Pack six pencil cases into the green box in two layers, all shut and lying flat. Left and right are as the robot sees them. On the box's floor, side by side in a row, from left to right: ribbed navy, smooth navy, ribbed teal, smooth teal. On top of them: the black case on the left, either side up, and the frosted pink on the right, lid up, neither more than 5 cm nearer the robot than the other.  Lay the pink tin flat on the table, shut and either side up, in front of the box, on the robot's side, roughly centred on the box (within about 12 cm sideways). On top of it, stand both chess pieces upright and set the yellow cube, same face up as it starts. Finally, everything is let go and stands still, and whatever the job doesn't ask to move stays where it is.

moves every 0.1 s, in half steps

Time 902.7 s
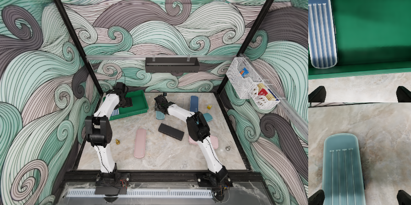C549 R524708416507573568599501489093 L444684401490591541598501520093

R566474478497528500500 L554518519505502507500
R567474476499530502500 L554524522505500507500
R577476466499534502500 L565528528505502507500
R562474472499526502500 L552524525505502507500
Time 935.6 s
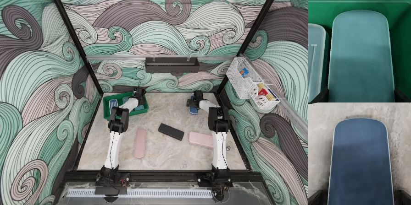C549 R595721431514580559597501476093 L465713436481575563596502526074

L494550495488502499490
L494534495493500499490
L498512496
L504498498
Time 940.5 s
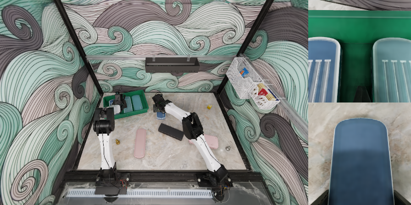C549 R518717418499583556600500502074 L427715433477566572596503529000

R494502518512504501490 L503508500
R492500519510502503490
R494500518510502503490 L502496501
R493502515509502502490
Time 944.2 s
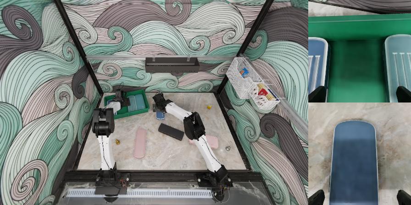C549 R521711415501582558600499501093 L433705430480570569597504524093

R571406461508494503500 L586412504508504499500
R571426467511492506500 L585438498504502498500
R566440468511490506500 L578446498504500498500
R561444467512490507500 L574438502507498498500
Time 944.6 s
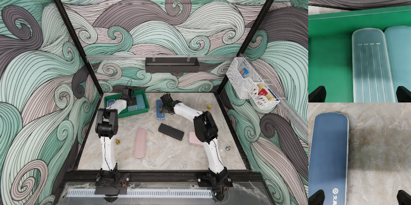C549 R534706406501583556600497502093 L449702427485573567598505517093

R557440469514488508500 L576432506510498497500
R559438470515488510500 L579432506510498497500
R559438470517488508500 L579434506510498497500
R560440468515488507500 L579440506510498497500
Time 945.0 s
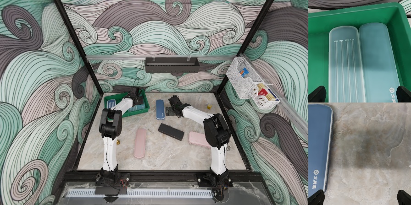C549 R545702399499582558600498504093 L463697426488574566599505513093

R560446466515488507500 L579448503508498496500
R560450466513488505500 L579456503505498497500
R561452464513488505500 L579464503504498498500
R562452462513488505500 L580474504502498497500
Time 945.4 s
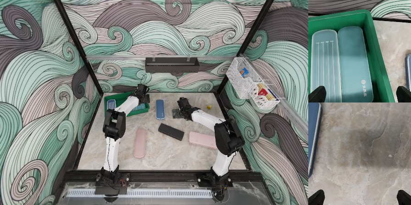C549 R557699391497581559600499506093 L477690425491573568600503509093

R559454460513486505500 L578490500498500499500
R560456458512486504500 L578500498
R560458458512486504500 L578500498497498500500
R559462460512486504500 L577496499497498500500
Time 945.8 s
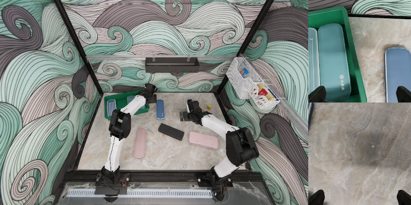C549 R568696384495580560600500508093 L491689423494575566600504504093

R560464456510486503500 L577498499498498499500
R560464456510484503500 L574504497498498499500
R557466453510484503500 L569510496497498500500
R558470449509484502500 L565524498499498502500
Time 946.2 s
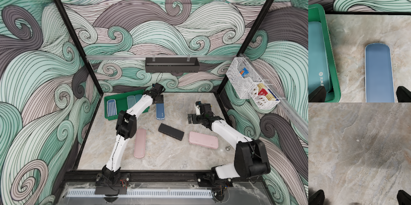C549 R580692377494577563600501509093 L504689421497577564600503501093

R557476446506482502500 L564532499499498502500
R553480445504482501500 L557538499499498502500
R545482449504482501500 L545548504
R530486455504482501500 L531552506
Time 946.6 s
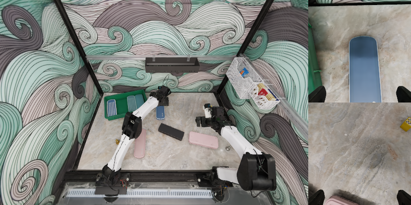C549 R592689370493576564599501510093 L514695419498579561600504497093

R522490462502482501500 L518550509504494498500
R512492469502484501500 L513544515506494499500
R502494478502486501500 L509544517507494498500
R492494484503486502500 L509538517507494498500
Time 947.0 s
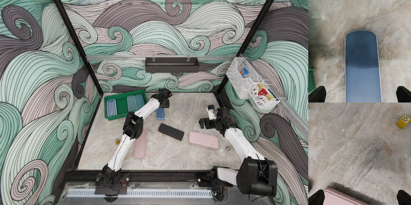C549 R595688367491576564599501513093 L515700419498580560600505497093

R489496489503488502500 L508536516508494496500
R492494491504490501500 L509528517510494497500
R492494491504492501500 L509528517510494497500
R492494491504494501500 L509522517510494497500
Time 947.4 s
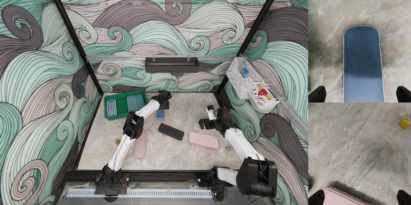C549 R594688367489576564599501516093 L515705419498580560600505497093

R495494493503494502500 L509524517510494497500
R497494498 L508524516507494498500
L506522515507494498500
L506518515507494498500
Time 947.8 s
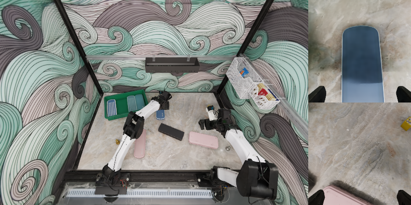C549 R594688366487575564598502518093 L515706419498579561600504498093

L506514515507494498500
L506514512507494498500
L506514512507494498500
L506514512507494498500
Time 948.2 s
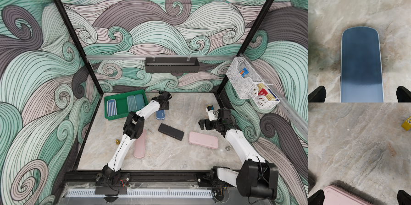C549 R594688366487576564598502518093 L515707420498579562600504499093

L504512511506496499500
L502510507
L500504503
hold
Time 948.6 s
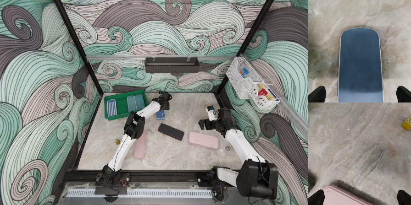C549 R594688366487576564598502518093 L516708421497578563600504500093

hold
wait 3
L502510504
L502520507
L504532508
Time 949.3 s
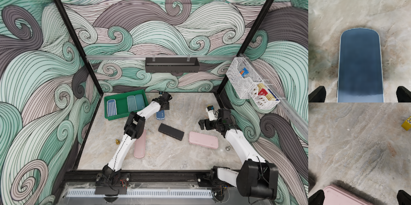C549 R594688366487576564598502518093 L516710421497577563600504500093

L502536507
L502532504
L500522503
L500518503
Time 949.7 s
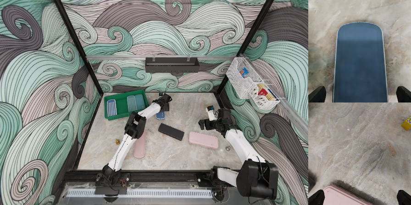C549 R594688366487576564598502518093 L516714421497578563600504500093

L500518503
L498522499
L498522499
L498518499
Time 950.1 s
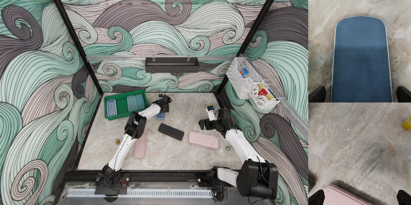C549 R594688366487576564598502518093 L515717420497578563600504500093

L502508501
hold
L502498504
hold
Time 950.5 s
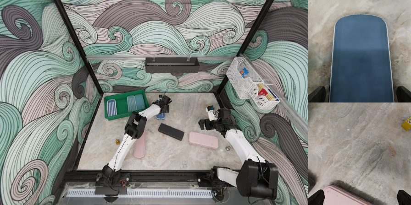C549 R594688366487576564598502518093 L516718420497578563600504500093

hold
hold
hold
L500500500500498500460
L500500500500498500460
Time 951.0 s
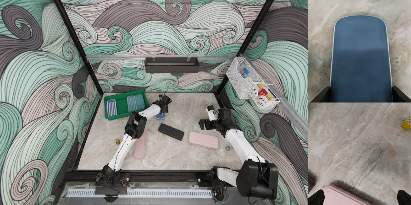C549 R594688366487576564598502518093 L516718421497577563600504500074

L500500500500498500460
L500500500500500500460
L500500500500500500460
L500500500500500500460
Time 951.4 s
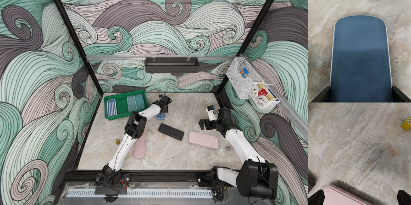C549 R594688366487576564598502518093 L516718421497577563600504500074

L498470499
L497440498
L482400501
L468360505501498498490
L436344514505494497490
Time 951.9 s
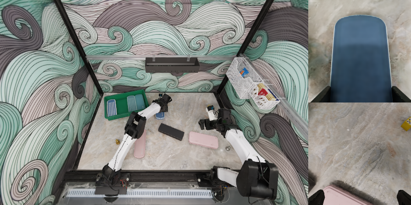C549 R594688366487576564598502518093 L514713420495580560600506501074

L443360514507496495490
L418360517509494495490
L414388516508496496490
L407412511507496498490
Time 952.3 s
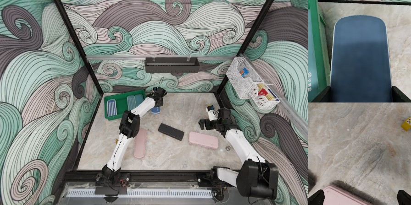C549 R594688366487576564598502518093 L502699423492578562600505507074

L407426509505498497490
L439438506507500495490
L445438513511502493490
L442438516513502493490
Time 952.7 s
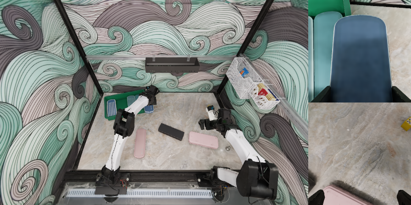C549 R594688366487576564598502518093 L489698423487579560599508511074

L426436516513502493490
L445432518513502493490
L437430522516500492490
L437432522516500492490
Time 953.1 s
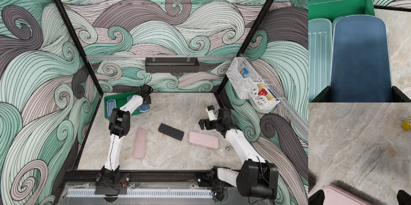C549 R594688366487576564598502518093 L478697425485579560599508514074

L427438519515500494490
L446438517515502494490
L440436519518502494490
L435436518518502494490
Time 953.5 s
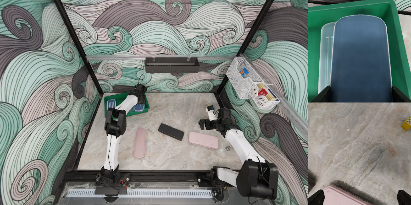C549 R594688366487576564598502518093 L467697427483578560598508518074

L426436521518500494490
L444434520516502495490
L440436519516500495490
L438438518516502495490
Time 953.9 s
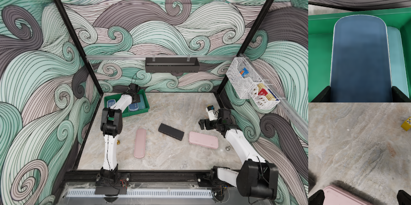C549 R594688366487576564598502518093 L455697429481577561597507522074

L431440517516502495490
L418440520516500495490
L412440522518500496490
L421442520518500496490
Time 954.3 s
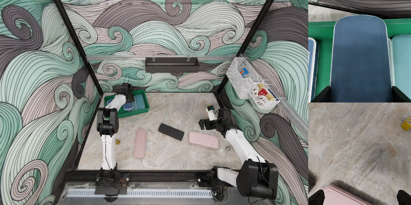C549 R594688366487576564598502518093 L441697431479577561596506526074

L427452519517502498490
L428460520517502498490
L441462520517504498490
L459488516514504498490
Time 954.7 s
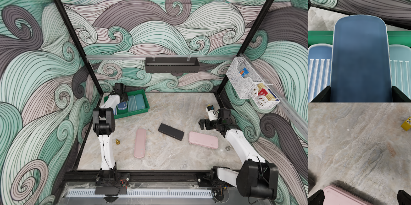C549 R594688366487576564598502518093 L429697432476575562595506530074

L479508514514506498490
L496522512511508499490
L500512513510508497490
L508500509511508499490
